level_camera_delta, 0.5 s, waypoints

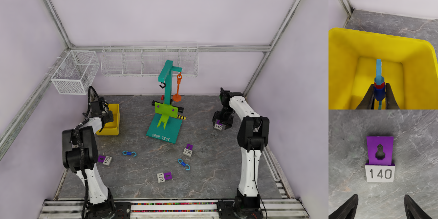R 355 830 549, -3 100 -6, 90 0 -43, 68. L -355 797 600, -13 71 69, 98 0 18, 15. Camera 877, 1 77 63, 100 -1 0

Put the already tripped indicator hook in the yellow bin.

R500500500501500500501 L492533505501497501485
